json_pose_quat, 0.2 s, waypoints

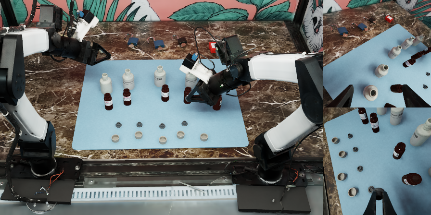R 208 -97 95, 18 68 -71, 92 -37 -12, 10. L 326 187 157, 50 -66 -56, -65 -71 27, 74. Camera -576 -33 862, 69 2 -72, 3 -100 0
{"right": {"position": [0.208, -0.097, 0.095], "rotation": [0.257, -0.779, -0.498, -0.283], "gripper": 0.010}, "left": {"position": [0.326, 0.187, 0.157], "rotation": [0.275, 0.845, -0.260, 0.377], "gripper": 0.074}}

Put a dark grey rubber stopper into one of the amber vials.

{"right": {"position": [0.222, -0.067, 0.153], "rotation": [0.304, -0.614, -0.573, -0.449], "gripper": 0.000}, "left": {"position": [0.270, 0.111, 0.169], "rotation": [0.456, 0.786, -0.337, 0.244], "gripper": 0.072}}
